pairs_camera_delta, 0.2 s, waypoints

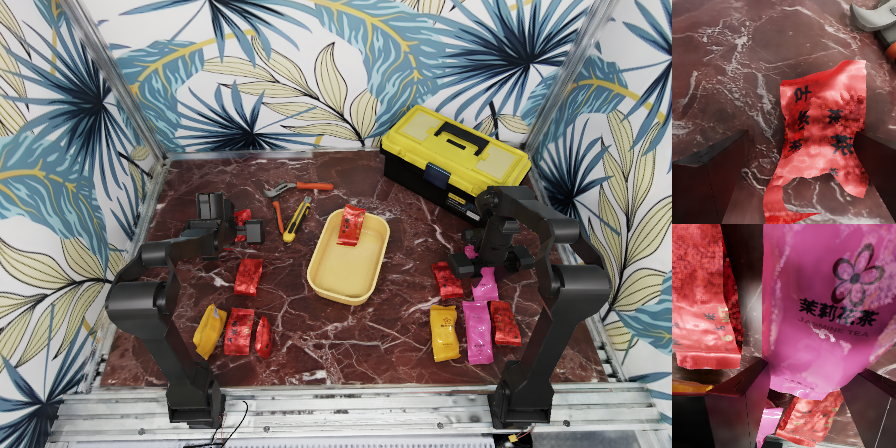R 352 141 902, 2 78 62, 99 -12 11, 41. L -271 16 1013, 2 -10 99, 100 -1 -2, 76. Camera 869, -2 -55 -83

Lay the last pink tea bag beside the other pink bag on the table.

R: position x=+0 y=+0 z=+0 rotation rx=-0.4 ry=+0.4 rz=-0.2 grip=-39 | L: position x=+0 y=+6 z=+3 rotation rx=-1.4 ry=+0.3 rz=+0.3 grip=+1
